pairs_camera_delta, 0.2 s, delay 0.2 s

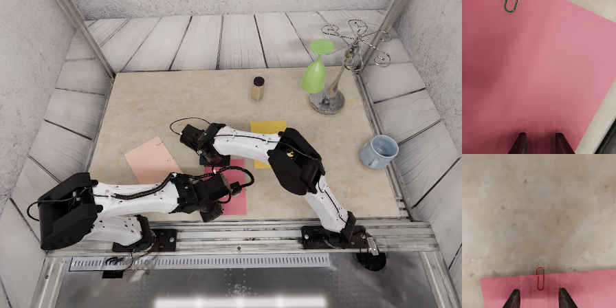R -50 25 895, 4 22 97, 100 3 -5, 33. L -51 178 824, 27 30 91, 43 81 -40, 22. Camera 825, -2 -47 -88

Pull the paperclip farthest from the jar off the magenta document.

R: position x=+4 y=+7 z=+14 rotation rx=-0.5 ry=+0.2 rz=-0.8 grip=+1 | L: position x=-6 y=+15 z=+10 rotation rx=-2.3 ry=-1.1 rz=+1.8 grip=-1
